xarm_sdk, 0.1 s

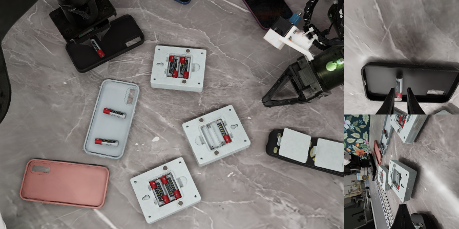R 282 -132 72, -27 80 -53, 33 -44 -83, 0. L 430 191 35, 3 -1 -100, 56 -83 2, 20. Camera 11 13 723, 35 3 -94, 1 -100 -3
right.set_servo_cartesian([282.0, -132.0, 71.8, -122.5, -8.4, 23.9])
right.set_gripper_position(0)
left.set_servo_cartesian([430.0, 190.5, 35.2, 178.7, -1.0, 33.9])
left.set_gripper_position(178)

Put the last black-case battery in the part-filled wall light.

right.set_servo_cartesian([282.0, -131.9, 71.9, -122.5, -8.4, 23.8])
left.set_servo_cartesian([430.2, 190.7, 30.5, 179.1, -0.6, 34.0])
left.set_gripper_position(182)
